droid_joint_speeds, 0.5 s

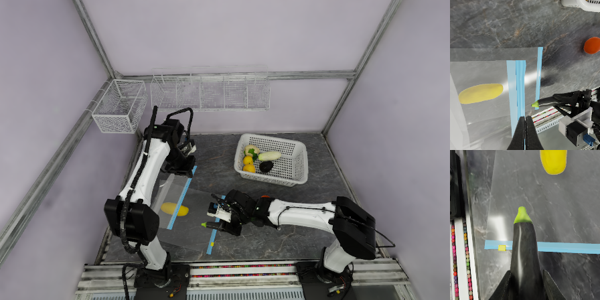R joints 62 98 60 -19 -14 -8, 159 81 85, 3 59 -80, 96 -23 -13, 34. L joints -10 99 105 -92 16 4, 303 205 238, 2 -29 -96, -26 -93 27, 3. Camera -116 78 886, 64 -2 -77, -2 -100 0

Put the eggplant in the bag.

[0.23, 0.30, 0.21, 0.14, 0.15, 0.18, 0.69, 0.00, 0.00, 0.00, 0.00, 0.00, 0.00, 1.00]
